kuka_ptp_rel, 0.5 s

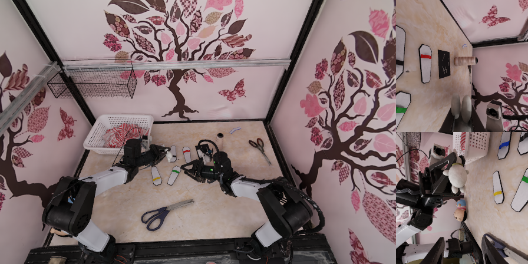R joints 30 89 36 36 -42 72, 287 -8 168, 28 93 -22, 5 -25 -97, 47. L joints -18 95 48 22 34 -65, 398 81 164, 56 -76 -34, 3 -39 92, 17. Camera -128 -49 894, 66 -3 -75, -4 -100 0

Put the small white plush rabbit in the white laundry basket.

R: PTP_REL {A1 11.02, A2 -3.97, A3 4.84, A4 -19.06, A5 15.22, A6 2.31}
R: GRIP(47.5)
L: PTP_REL {A1 7.19, A2 3.35, A3 13.88, A4 -20.65, A5 -0.69, A6 17.93}
L: GRIP(10.9)
